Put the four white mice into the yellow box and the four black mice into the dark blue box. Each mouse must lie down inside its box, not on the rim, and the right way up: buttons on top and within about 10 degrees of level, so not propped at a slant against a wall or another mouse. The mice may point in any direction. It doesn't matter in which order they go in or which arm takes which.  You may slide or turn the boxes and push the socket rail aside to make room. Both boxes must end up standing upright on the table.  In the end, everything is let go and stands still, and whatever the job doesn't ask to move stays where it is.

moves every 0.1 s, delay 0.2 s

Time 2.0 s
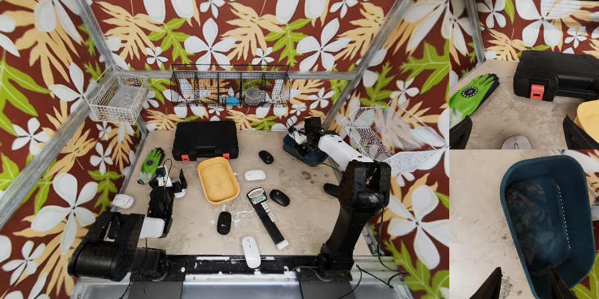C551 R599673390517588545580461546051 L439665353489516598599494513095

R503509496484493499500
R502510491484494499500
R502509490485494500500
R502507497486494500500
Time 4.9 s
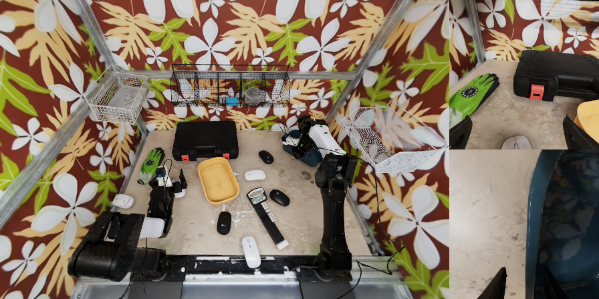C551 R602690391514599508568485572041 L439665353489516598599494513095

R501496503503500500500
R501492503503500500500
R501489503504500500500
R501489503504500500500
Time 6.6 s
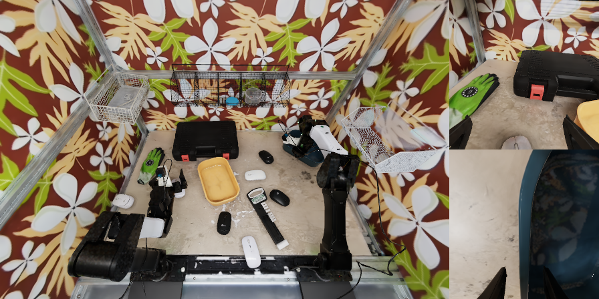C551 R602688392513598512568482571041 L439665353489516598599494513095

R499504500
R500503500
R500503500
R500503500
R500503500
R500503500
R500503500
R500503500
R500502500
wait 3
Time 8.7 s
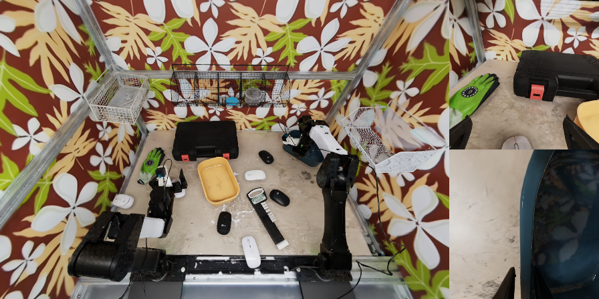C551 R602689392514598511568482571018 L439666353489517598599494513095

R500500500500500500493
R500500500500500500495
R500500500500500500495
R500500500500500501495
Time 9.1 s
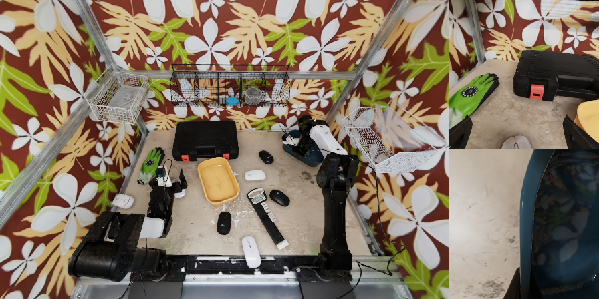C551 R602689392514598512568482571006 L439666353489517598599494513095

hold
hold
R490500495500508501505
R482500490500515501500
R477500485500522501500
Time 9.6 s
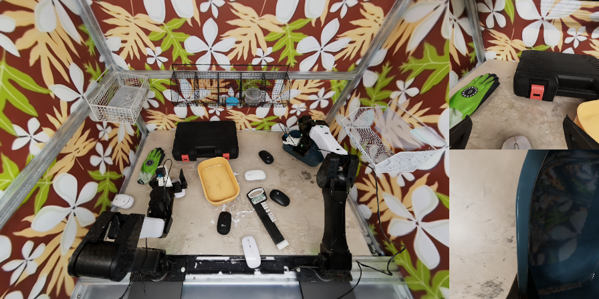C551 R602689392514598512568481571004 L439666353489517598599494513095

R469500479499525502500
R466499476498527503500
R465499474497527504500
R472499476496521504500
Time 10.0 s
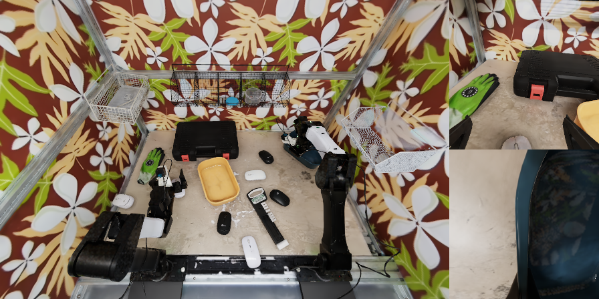C551 R598690391520597512580477555005 L439666353489517598599494513095

R474499474496520505500
R475498473495519505500
R475499473495518506500
R478498475494514505500
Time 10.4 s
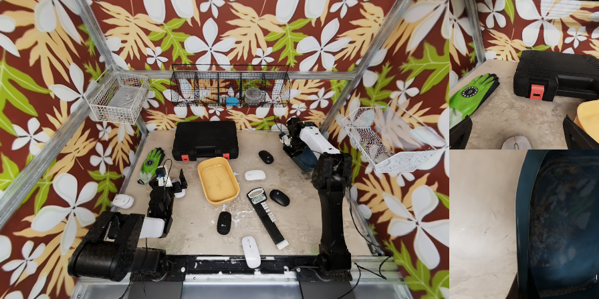C551 R593690390523597511589475538004 L439666353489517598599494513095

R480498475494513505500
R480498475494513505500
R480498475494513505500
R480499474494513505500
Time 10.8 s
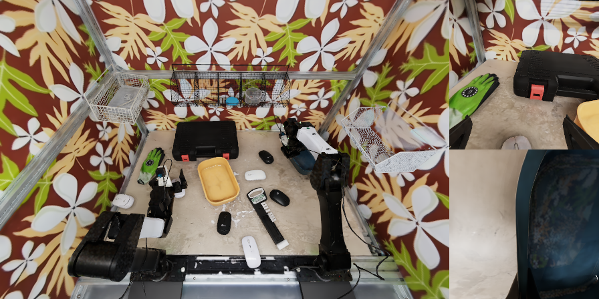C551 R591690389523597509593475529004 L439666353489517598599494513095

R480499474494512505500
R482499476494510505500
R484498477494507505500
R485498478493505505500
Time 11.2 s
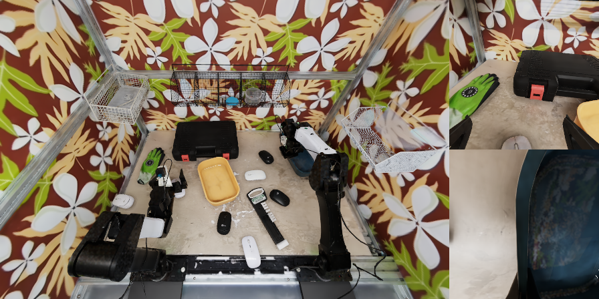C551 R588690387523597507595476519004 L439666353489517598599494513095

R486499479493503505500
R487499479493503505500
R487498479493502504500
R486498479493502504500
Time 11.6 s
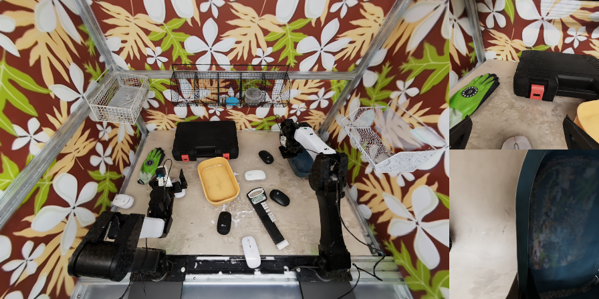C551 R588690387523597507596476517004 L439666353489517598599494513095

R488499481494501504500
R492499484494500503500
R496499490496499501500
R500499495
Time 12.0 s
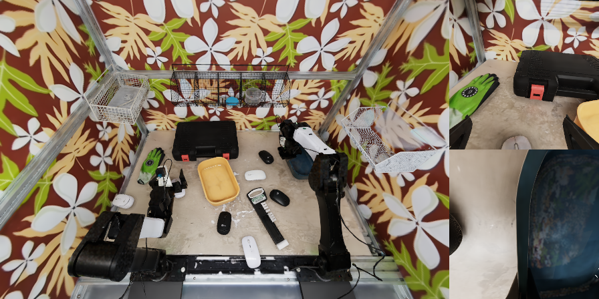C551 R585690384520598504597480514004 L439666353489517598599494513095

R501499497
R502499499
R503499500
R503499500
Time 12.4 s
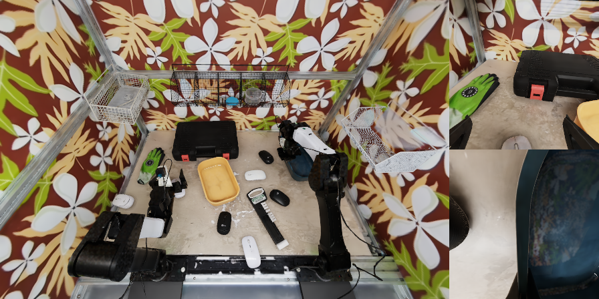C551 R584689382519598501597482514004 L439666353489517598599494513095

R504499501
R503499501500499499540
R503499501500499499540
R503499505502500499540
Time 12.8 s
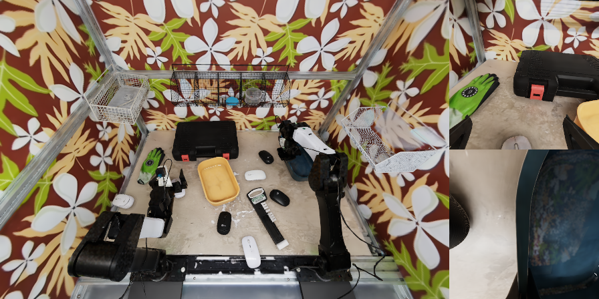C551 R584689380518598499597482516020 L439666353489517598599494513095

R503499511505500499517
R503499512506501499509
R503499512506501499500
R503499510505501499500
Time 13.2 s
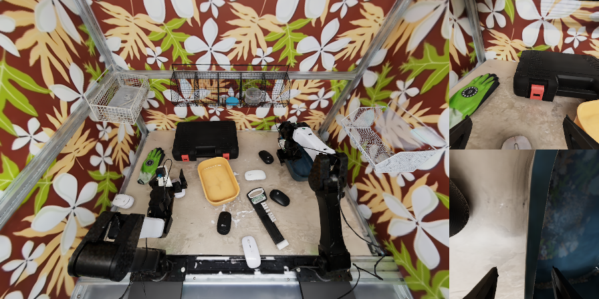C551 R583690379518598496597483517059 L439666353489517598599494513095

R503498508504501499500
R503491505 L500515500498500500500
R502484502 L500530500496500500500
R502477501 L500543499494500500500
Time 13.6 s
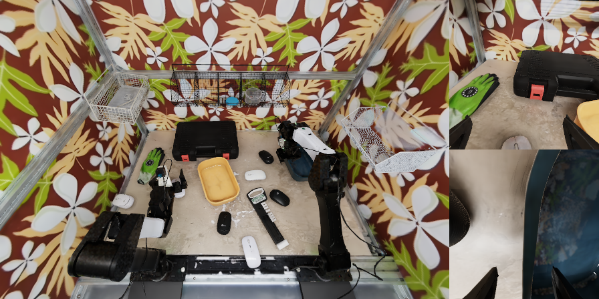C551 R584690381519598500597481517059 L439666353488517598599494513095

R502478501 L500528498
R502473499502501500500 L502507499497500497500
R502470496502500500500 L503494501494500495500
R501465496 L504494500486499494500
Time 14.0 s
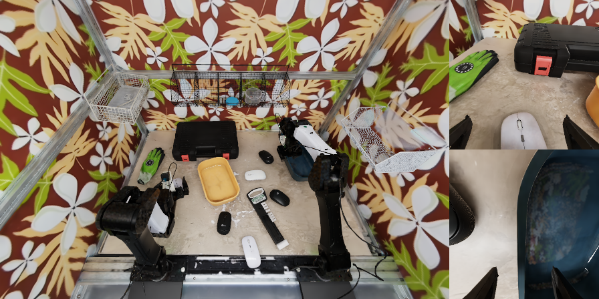C551 R584685383519598503597481516059 L439682352488529595599497514095

R500459499504500501500 L504504498477499494500
R498465500505499501500 L504520493468499494500
R497477497503499502500 L504532487462500495500
R491487499502496503500 L504537483460500495500
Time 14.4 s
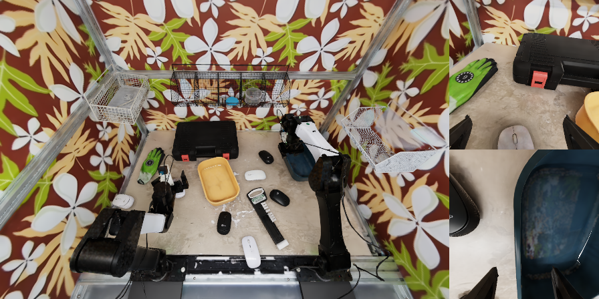C551 R584678384519598506597481516059 L439672355488534593598491515095

R486494502502494504500 L504534481461500495500
R478497507502491506500 L504527480463499494500
R472498510503489507500 L504520481465499494500
R469498513504488508500 L503518481466498495500
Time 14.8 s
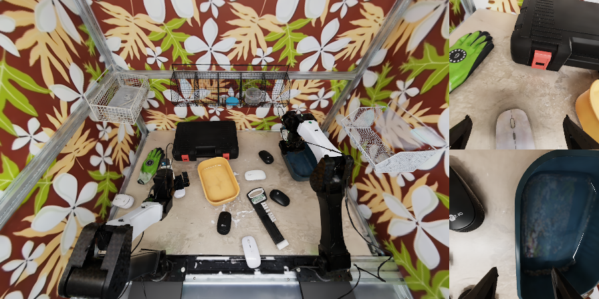C551 R582676384517598508597482518059 L441677355491563578598492517095

R469501516505488508500 L503520480465498495500
R470505516506489508500 L501521478464497495500
R472508516506489507500 L501518477465497495500
R472509516506489507500 L500514477466497495500
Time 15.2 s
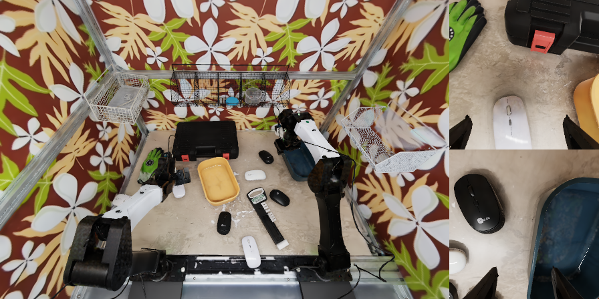C551 R575673387511598515595485528059 L443679354494582557598493520095

R472507515507489507500 L501512476466497496500
R472506515507489507500 L501511476468497496500
R475504513507490506500 L501510476470497496500
R477498513508492506500 L500508475474497497500
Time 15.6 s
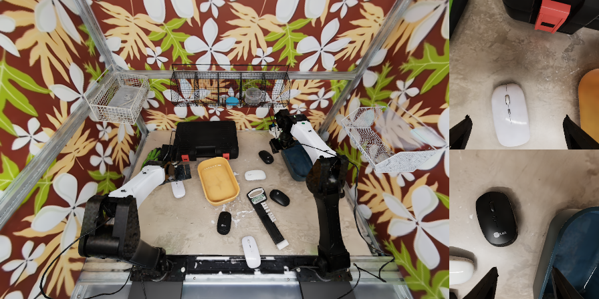C551 R569677390505598520593488536059 L444680354497594533597495523095

R483496510506494505500 L499506477480498498500
R485493509506495505500 L499504479483498498500
R485491509506495505500 L499503482484498498500
R484492508506494505500 L498503485484497498500
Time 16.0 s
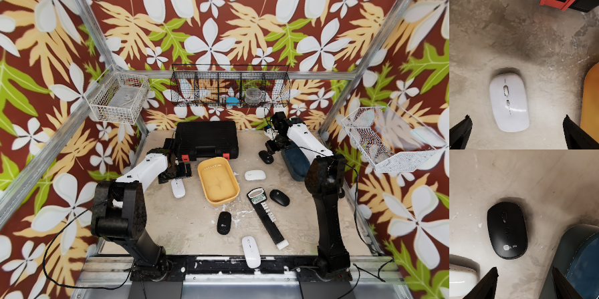C551 R565679393502597524591489540059 L444682351499598517597497525095

R483492507506494505500 L498503486483497499500
R482491507506494505500 L499503484483498499500
R485489506506495505500 L499502484486498499500
R488487505505496504500 L498502484489498499500
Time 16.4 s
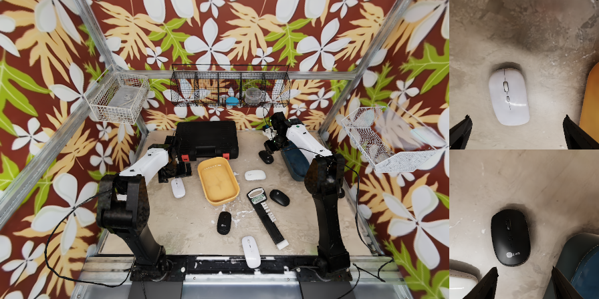C551 R563681394500597526590489543059 L444682351499600509597498526095

R491487504504497504500 L498501484491498499500
R492487503504498503500 L498501487493498500500
R492487503504498503500 L498501489494498500500
R492487503504498503500 L498501491495499500500
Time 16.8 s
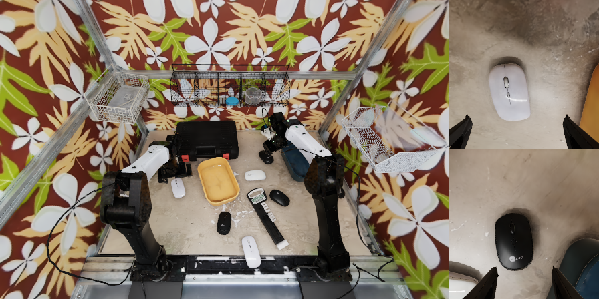C551 R562681395498596527589489544059 L445682350500600503597499526095

R493489502503498503500 L498501494496499500500
R494493501502499502500 L499501496
R497499500
R499502500
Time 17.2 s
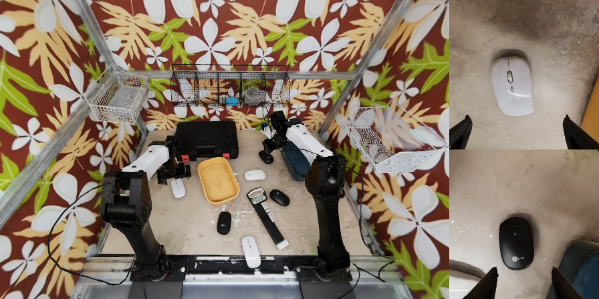C551 R560677395495595531589490545059 L444683348500600498596501528095

R500503499
R501502500
R501502500
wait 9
R499515500498496500521 L499505498500495500495
R498528499496492500521 L497510496500491500495
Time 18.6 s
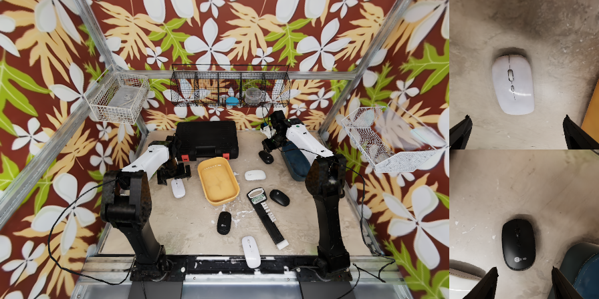C551 R559677395495595531588490546059 L444683347500600497596501528095

R498527499496493500512 L497509497500491500490
R499536499490494501500 L497513498501491500490
R500540499486496501500 L496515501502491500490
R500538498486497500500 L496516500501492500494
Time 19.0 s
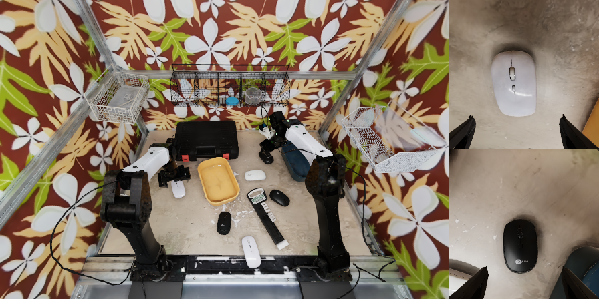C551 R558680395493595529586491550080 L444686346500600496594501534082

R502534492487498499500 L497516501501494500500
R504527488488498499500 L498515503502496500500
R504522492491499499500 L498517502
R504521494492499500500 L498515502
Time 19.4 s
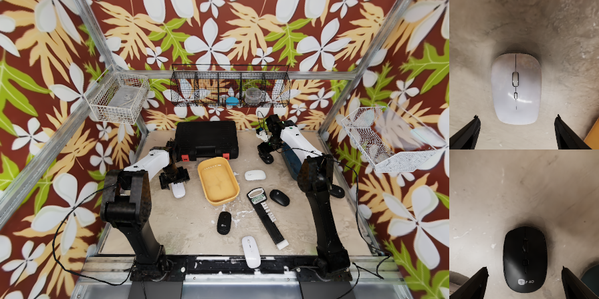C551 R557689396493598520585496553080 L443690345501600498592500540077

R505523494492499499500 L498513503
R505523494492499499500 L498512502
R505523494492500499500 L498513501
R505522493492500499500 L498513500
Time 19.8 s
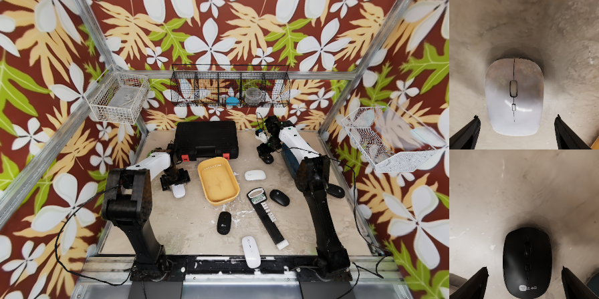C551 R557691396493598516584497554080 L443693346501600498592500540077

R505519493493500500500 L498510500
R505516493494500500500 L498507500
R505513494495500500500 L498504500
R505513495496500500500 L498504500
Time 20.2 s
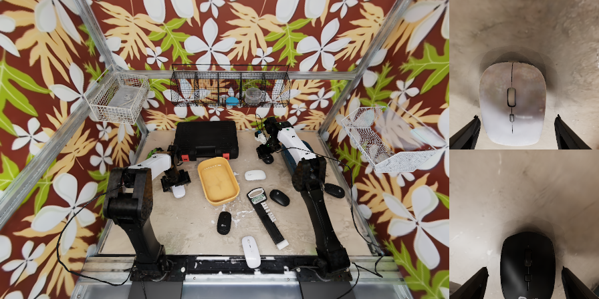C551 R557694396493599514584498554080 L443696346501600498592500540077

R505513495496500500500 L498504499
R505513495496500500500 L498504499
R505512494496500500500 L498504499
R504510495496500500500 L498503499
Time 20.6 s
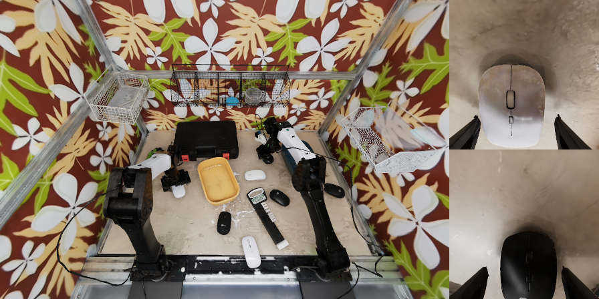C551 R557694396493599514584499554080 L443696346501600499591500540077

R502509496497500500500
R500504499
R499498501
R499496502
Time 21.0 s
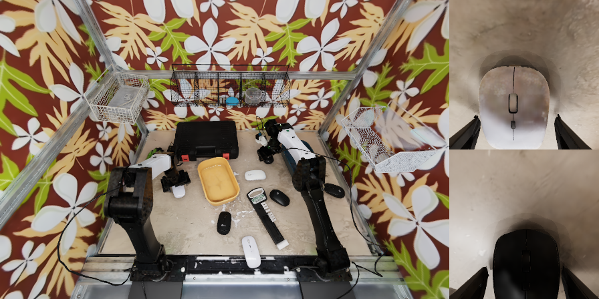C551 R558698394493599510585501553080 L443697346501600498591500541077

R499496502
R499496502
R499496502
R499498501
hold
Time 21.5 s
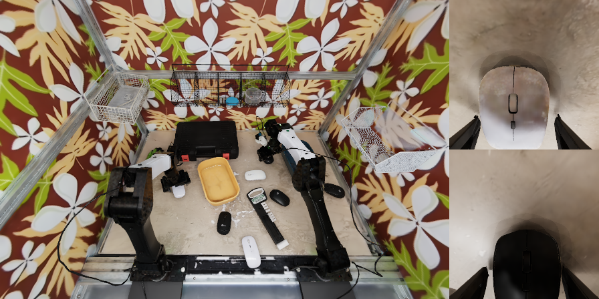C551 R558697394493599510584501553080 L443697346501600498591500541077

hold
R499499500500500500495 L500499499500501500495
R499500500500500500495 L500499500500501500495
R500499500500500500490 L500500499499501500490
R500500500500500500490 L500500500500500500490
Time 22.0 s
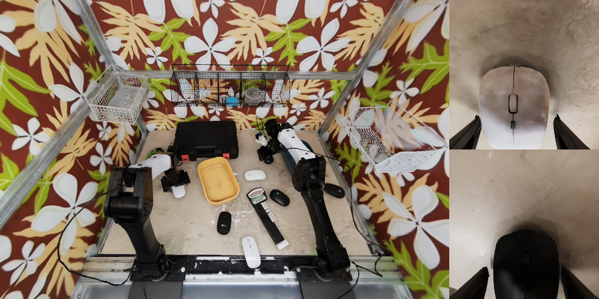C551 R558697395493599511584500553076 L443697346501600498591500541072

R500500500500500500490 L500499500500500500490
R500500500500500500490 L500499500500500500490
R500500500500500500490 L500499500500501500490
R500500500500500500490 L500499500500500500490
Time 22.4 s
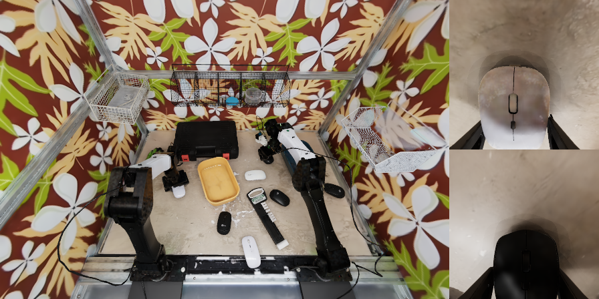C551 R558697395493599511585500553063 L443697346501600498591500541059

R500500500500500500490 L500499500500500500490
R500500500500500500495 L500499500500500500495
R500500500500500500495 L500499500500500500495
R500484501508500500495 L502482501500500500495
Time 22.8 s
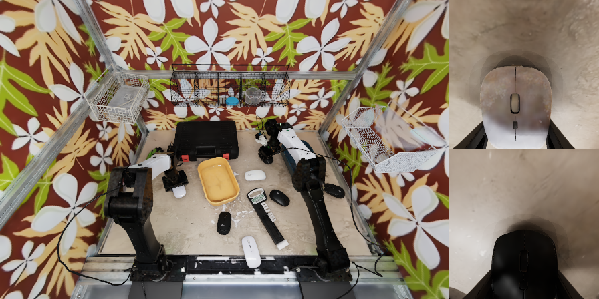C551 R558697395493599511585500553059 L443697346501600498591500541056

R500469502516501500505 L504464501500500500505
R506449501518502502500 L515452506500501501500
R511428512522504505500 L526445512501502502500
R507433523521504505500 L523457508
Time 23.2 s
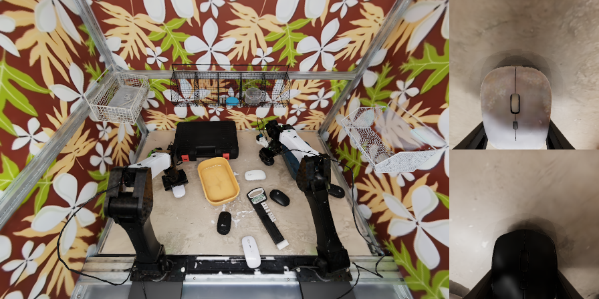C551 R560695389494599511584500554060 L443692346500600496591501541056

R511445518516505505500 L525463504
R517462511509507504500 L523468501498500503500
R517472506505507504500 L522467504499499503500
R527472505503510507500 L531475509500501504500
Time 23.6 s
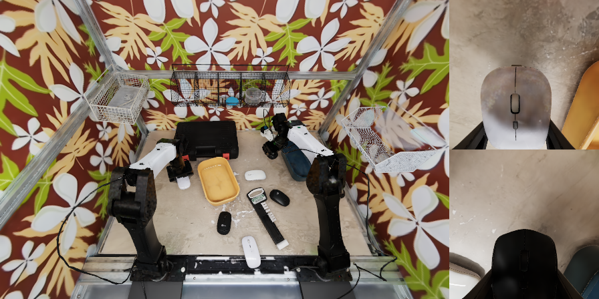C551 R561681393490596525586495551060 L451682350500600497592501538056

R535469504502512510500 L535487508497501505500
R535469504503512511500 L531495506496500505500
R537472503501513507500 L533497509497500505500
R533474501499512504500 L532496509498499505500
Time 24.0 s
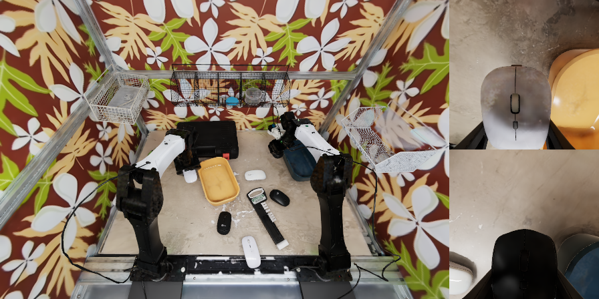C551 R572679395487596524591502541060 L463674355497600498594503535056

R532478500497512501500 L532495512499500505500
R525488499495510501500 L527497508499500504500
R523505494492509502500 L521500504498499504500
R520513491491507502500 L515501502498499504500
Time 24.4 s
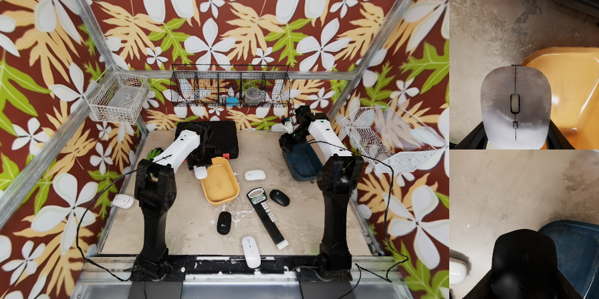C551 R581671397487595527595504532060 L472674359495600497594506533056

R518511492493507502500 L514501503499499504500
R516505497496506502500 L514501503500500504500
R513501500499506502500 L512500502500500503500
R510501501499505502500 L510500502
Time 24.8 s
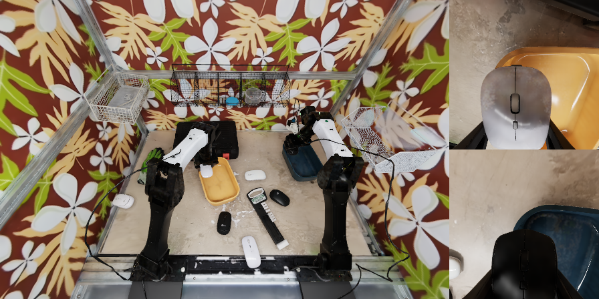C551 R588674395487597521597507525060 L478675361493600496594508533056

R509502500499504502500 L509500502
R509502500499504502500 L509500502500500503500
R510503500499504502500 L510500502500500503500
R508502501499504502500 L508500500
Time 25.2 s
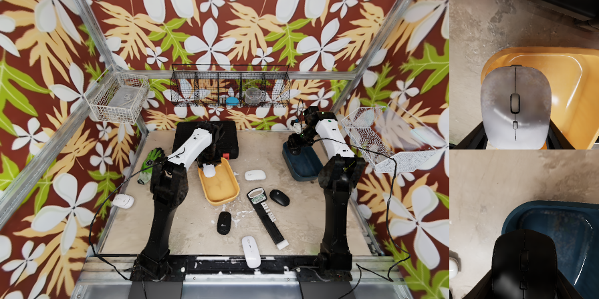C551 R591674395487597520597509521060 L481676363492600496594509533056

R505502501499503502500 L505499499
R502501501 L502499498
L501498499
L501498499
